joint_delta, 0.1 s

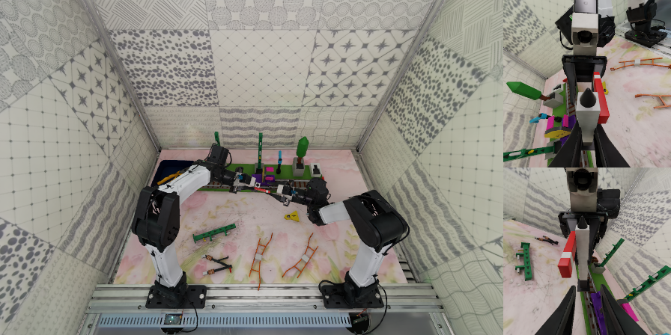R joints 21 105 39 64 -50 -32, 347 -27 176, 31 95 -2, 83 -26 49, 35. L joints -20 106 80 -34 60 87, 344 29 195, -5 -91 -41, -85 26 -46, 16. Camera -135 44 878, 64 0 -76, 0 -100 0

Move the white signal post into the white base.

R500500500499500500501 L498520523509532503484
